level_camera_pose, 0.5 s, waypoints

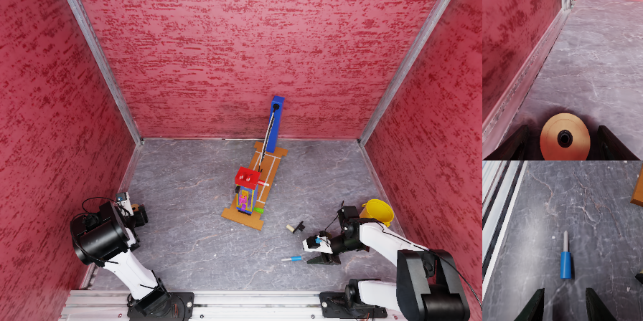R 249 848 274, -70 71 -6, -9 -1 100, 39. L -432 876 462, -22 51 83, 97 -1 26, 68. Camera 893, 1 77 64, 100 -1 0
R562712319430571494491499600039 L392719365478551583597499526068

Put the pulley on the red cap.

R562712319430571495491499600038 L392719365478551584597498526000
